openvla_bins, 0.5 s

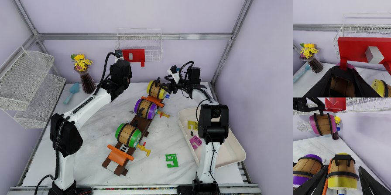R 102 -92 942, -86 -18 48, 46 -68 57, 68. L -141 -170 854, -17 -59 79, 99 -12 13, 46. Camera 884, 0 -64 -77

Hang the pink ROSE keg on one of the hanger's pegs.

128 128 128 128 128 128 183 127 117 135 124 128 126 0
